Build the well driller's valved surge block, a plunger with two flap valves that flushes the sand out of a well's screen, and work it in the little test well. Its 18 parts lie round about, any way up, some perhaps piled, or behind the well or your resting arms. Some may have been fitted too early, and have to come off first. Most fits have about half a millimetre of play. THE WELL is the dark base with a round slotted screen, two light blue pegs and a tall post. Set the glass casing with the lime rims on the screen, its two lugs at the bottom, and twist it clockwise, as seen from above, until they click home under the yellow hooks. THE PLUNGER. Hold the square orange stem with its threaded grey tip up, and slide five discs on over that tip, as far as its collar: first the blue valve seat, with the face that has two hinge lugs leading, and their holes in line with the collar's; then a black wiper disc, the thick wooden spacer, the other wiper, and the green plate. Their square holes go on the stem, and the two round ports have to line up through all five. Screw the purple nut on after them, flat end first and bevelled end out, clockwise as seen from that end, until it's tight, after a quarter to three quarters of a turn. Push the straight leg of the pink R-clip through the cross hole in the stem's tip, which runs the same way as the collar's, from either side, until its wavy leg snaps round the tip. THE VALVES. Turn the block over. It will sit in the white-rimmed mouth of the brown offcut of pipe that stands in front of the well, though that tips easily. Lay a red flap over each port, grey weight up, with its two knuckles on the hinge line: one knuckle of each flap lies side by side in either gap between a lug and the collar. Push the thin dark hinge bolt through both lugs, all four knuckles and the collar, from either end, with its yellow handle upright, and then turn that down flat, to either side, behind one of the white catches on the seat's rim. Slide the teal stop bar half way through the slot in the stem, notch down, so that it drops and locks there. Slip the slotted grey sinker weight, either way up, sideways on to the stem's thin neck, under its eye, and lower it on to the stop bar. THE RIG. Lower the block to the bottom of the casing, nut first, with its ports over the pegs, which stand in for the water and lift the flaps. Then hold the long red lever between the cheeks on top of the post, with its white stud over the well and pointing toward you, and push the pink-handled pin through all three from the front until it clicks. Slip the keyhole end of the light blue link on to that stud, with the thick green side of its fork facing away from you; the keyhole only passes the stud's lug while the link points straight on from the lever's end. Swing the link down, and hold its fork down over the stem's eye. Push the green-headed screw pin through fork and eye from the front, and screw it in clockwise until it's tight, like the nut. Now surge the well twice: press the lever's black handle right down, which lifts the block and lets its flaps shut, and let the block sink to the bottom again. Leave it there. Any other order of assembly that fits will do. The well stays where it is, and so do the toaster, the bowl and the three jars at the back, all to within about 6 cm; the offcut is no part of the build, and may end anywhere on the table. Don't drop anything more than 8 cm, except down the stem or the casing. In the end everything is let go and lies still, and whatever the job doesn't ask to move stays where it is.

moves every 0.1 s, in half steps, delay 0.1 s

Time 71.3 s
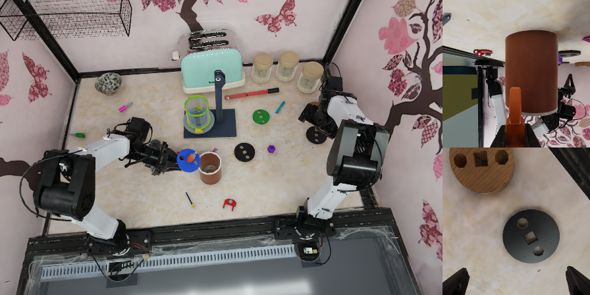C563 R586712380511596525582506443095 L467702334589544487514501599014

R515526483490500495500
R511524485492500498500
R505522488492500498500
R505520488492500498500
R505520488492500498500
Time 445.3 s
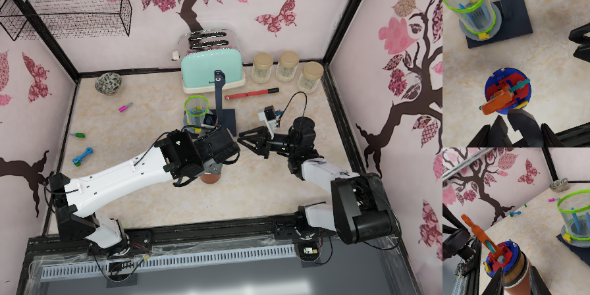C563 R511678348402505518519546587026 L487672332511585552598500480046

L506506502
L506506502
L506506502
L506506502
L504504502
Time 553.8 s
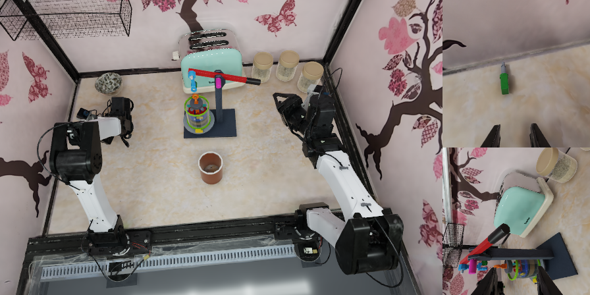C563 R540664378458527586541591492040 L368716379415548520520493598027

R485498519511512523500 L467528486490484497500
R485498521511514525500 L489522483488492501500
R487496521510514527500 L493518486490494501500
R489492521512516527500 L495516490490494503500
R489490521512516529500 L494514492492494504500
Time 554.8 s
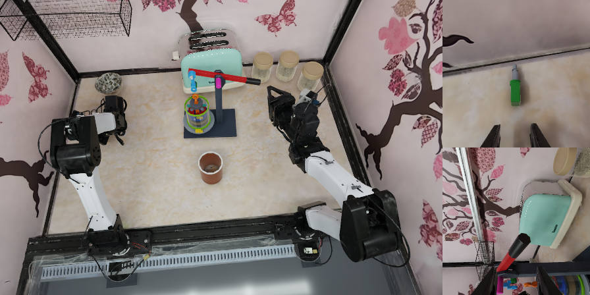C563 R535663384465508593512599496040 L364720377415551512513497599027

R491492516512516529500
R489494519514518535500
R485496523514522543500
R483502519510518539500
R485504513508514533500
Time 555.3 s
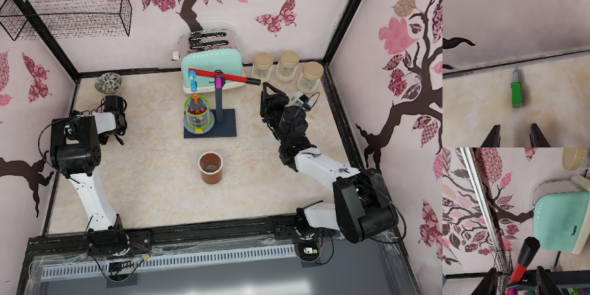C563 R530663388472498596493600500040 L364720377414550512513498599027

R494500508507512524500
R494504506505508518500
R492510506501506514500
R490512505501504510500
R486514505499504510500
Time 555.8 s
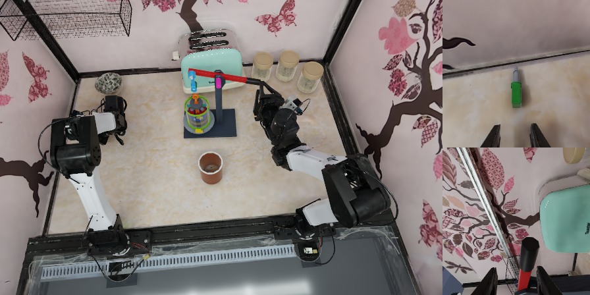C563 R528664390478493597480598503040 L364720377414550512513498599027

R486512505500502508500
R490506503502502506500
R494500502
R496498502
R496500502
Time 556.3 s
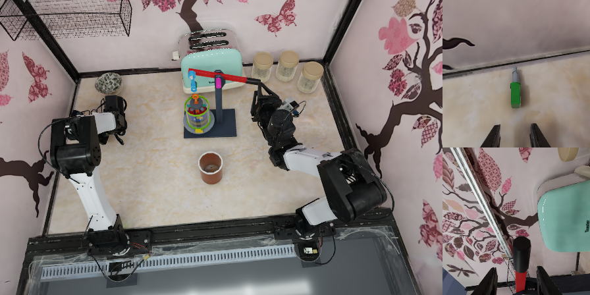C563 R527665390479493597476597502040 L364720377414550512513498599027

R494502502
R496502502
hold
hold
hold
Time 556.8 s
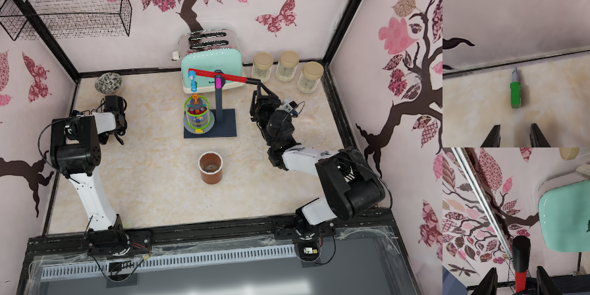C563 R527666390479492597476597503040 L364720377414550512513498599027

hold
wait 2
L484508503502498500500
L471516508504498502500
L471516508
L469516508
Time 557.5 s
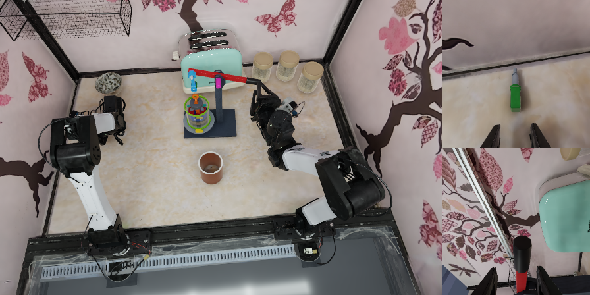C563 R527666390479492597476597503040 L362721377414550512512497599027

L473512508
L475512509
L482512505
L488512505
L490512505
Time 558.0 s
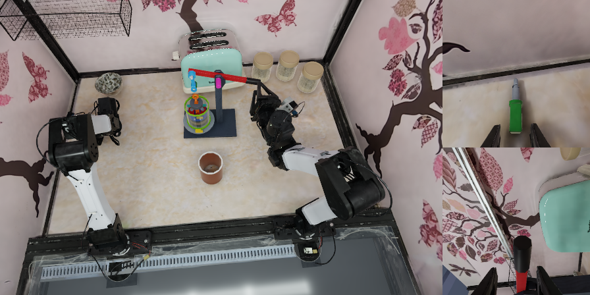C563 R527666390479492597476597503040 L356723378413548511511497599027

L490514503
L486516501
L486516501
L490516501
L496514502
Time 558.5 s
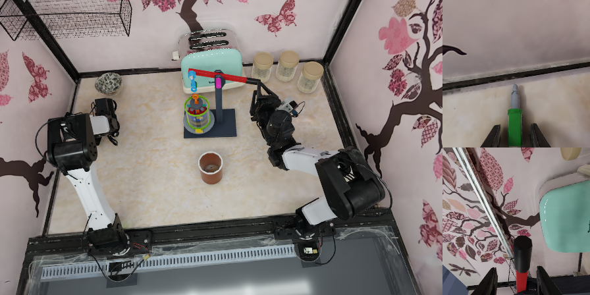C563 R527665390479491597476597503040 L354725379413548511511496599027

L500512500
L502510500
L502508500
L502508498
L502508498
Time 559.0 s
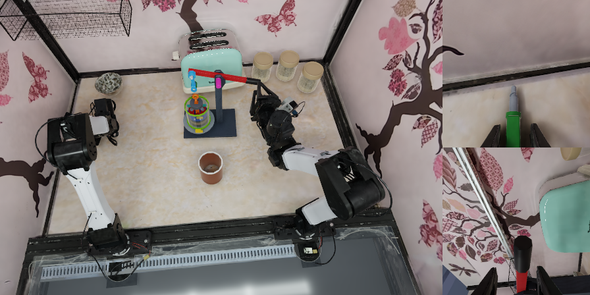C563 R527665390479491597476597503040 L353725379413548512512496599027

L500508496498500498473
L500504498498500498473
L500502498498500500489
L500502498500500500489
L500502498500500500489
hold
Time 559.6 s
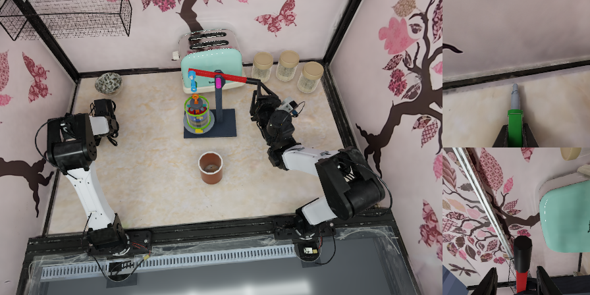C563 R527665390479492597476597503040 L353726379414549512512496599011

hold
hold
hold
L502480496
L502456496
L526438497505506490490
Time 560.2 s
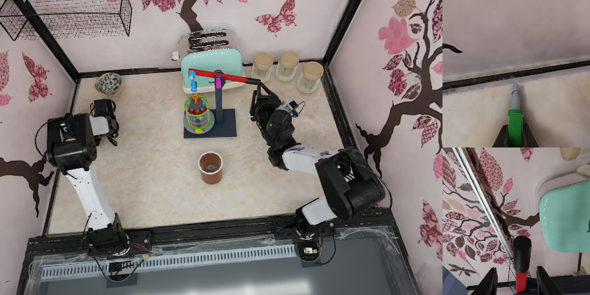C563 R527666390479492597476597503040 L353726379414549512512496599011

L548418501511514483490
L562416508521516479490
L567426514525518481490
L567450514525516481490
L566466510523516481490
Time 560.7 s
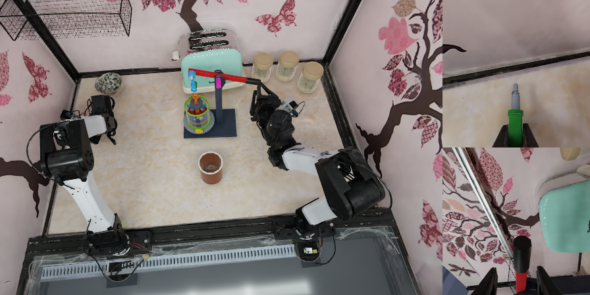C563 R527666390479492597476597503040 L361718378420556521519490598011

L574460508527518478490
L586444511535520476490
L575438518535516480490
L579436523539516478490
L581440521539518476490
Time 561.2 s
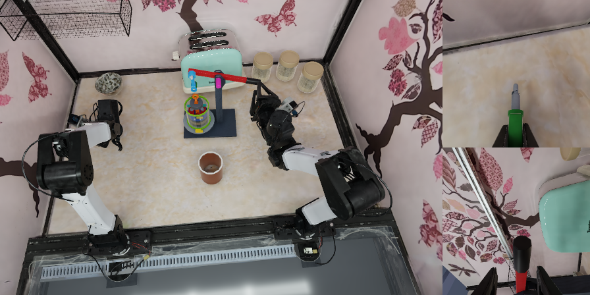C563 R527666390479492597476597503040 L374716376431564535528479594011

L571448514533516478490
L577442516535516476490
L583436521540518474490
L573444516535516478490
L581440517537518476490
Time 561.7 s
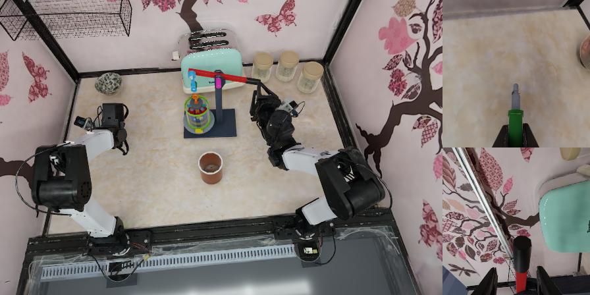C563 R527666390479492597476597503040 L388712375445567550533463587011

L585438519540518474490
L573442516535516476490
L581436517538516474490
L585432517540518472490
L573438514535514476490
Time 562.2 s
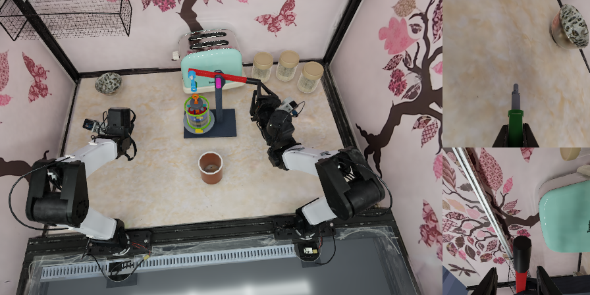C563 R527666390479492597476597503040 L401708375460566564536448577012

L581436515538518474490
L585432517540518470490
L575436514536516474490
L583428515540518470490
L587422517542520468490
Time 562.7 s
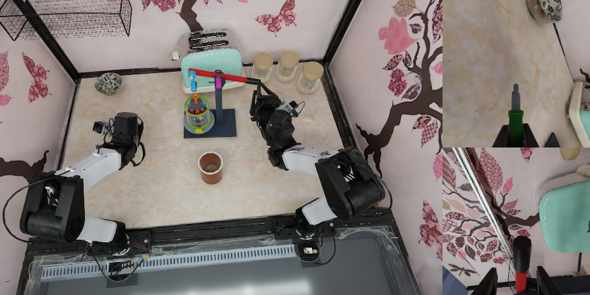C563 R527666390479492597476597503040 L416704375477561576536433565012

L579426515540518470490
L573424516538516472490
L565424516538514474490
L565424514538514474490
L569424512538514474490
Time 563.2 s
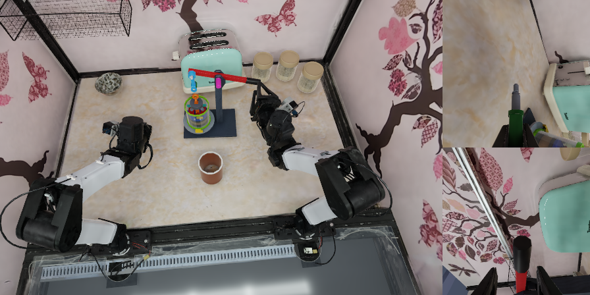C563 R527666390479492597476597503040 L427701375491554584533422553011

L580416511542518468490
L592410507544520464490
L580412507542518466490
L584406507544520464490
L588402505546520463490
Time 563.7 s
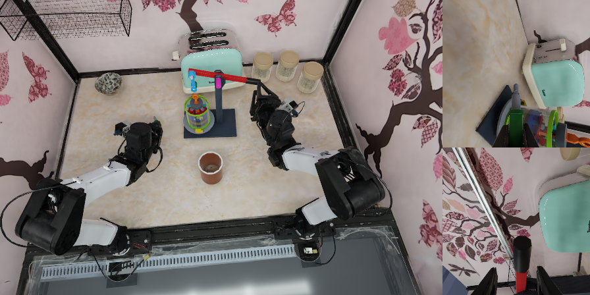C563 R527666390479492597476597503040 L440697374507542590528412539011

L578410502540518466490
L584414501540520464490
L586416499540522462490
L574424498536520466490
L579420492536520464490
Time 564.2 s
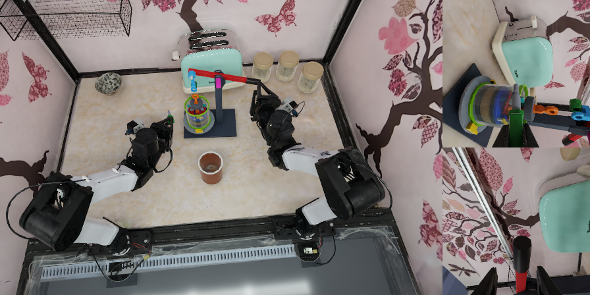C563 R527666390479492597476597503040 L456690374524524594516403520011

L575414492538520464490
L573416492538520464490
L552426493532514472490
L544434493525512475490
L541442492521512477490
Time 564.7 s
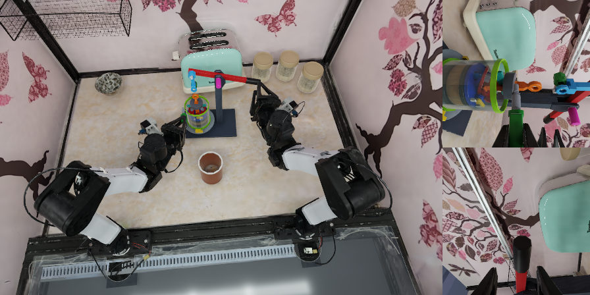C563 R527666390479492597476597503040 L466687374533511594507401509011

L543452492517512481490
L538458494515512483490
L536454494515510483490
L534450496517510483490
L536450496517510483490
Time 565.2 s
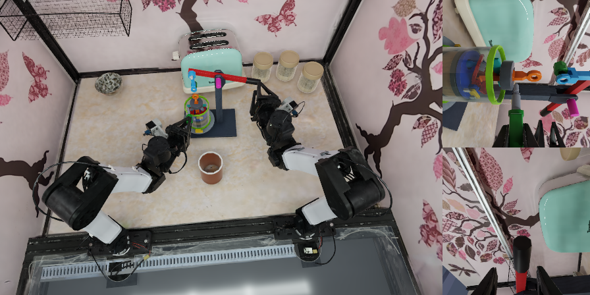C563 R527666390479492597476597503040 L471688373538508592504400507011

L536450498517510483490
L532446498515508483490
L528442500515508483490
L524438501517506483490
L520440501517506483490
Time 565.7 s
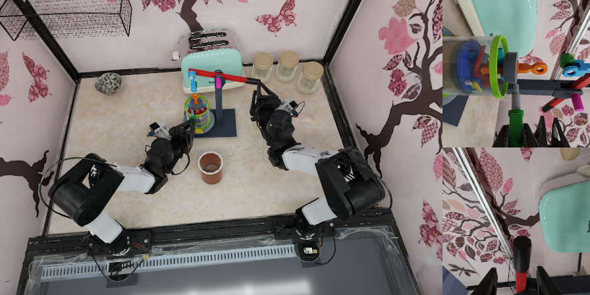C563 R527666390479492597476597503040 L473689372540507591503400507011

L520442501515506485490
L520444501515506485490
L516450499513504487490
L510462499511504491490
L504480498504502496490
